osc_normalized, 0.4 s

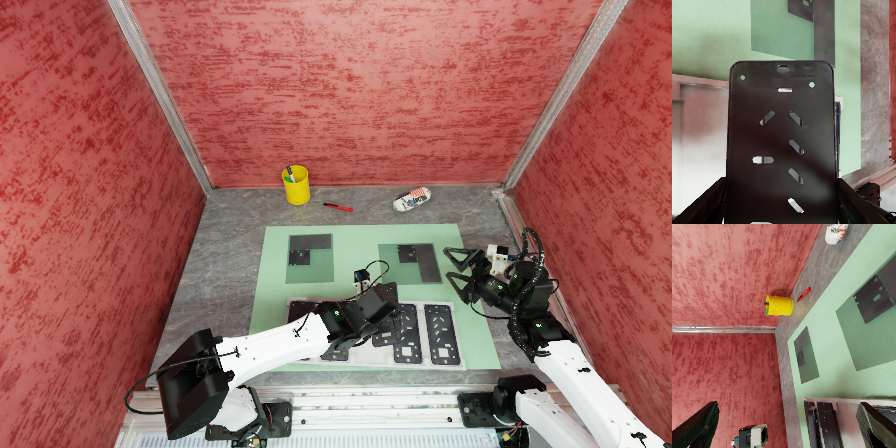R 291 -201 208, 77 57 -28, -15 -28 -95, 94. L 198 -30 130, 40 -49 -78, -4 -86 52, 74. Camera -86 87 883, 61 -1 -79, -4 -100 -2

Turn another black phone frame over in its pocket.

[0.001, 0.000, 0.002, 0.002, 0.002, -0.003, -0.99, -0.051, -0.013, -0.216, 0.473, -0.137, -0.016, -0.42]
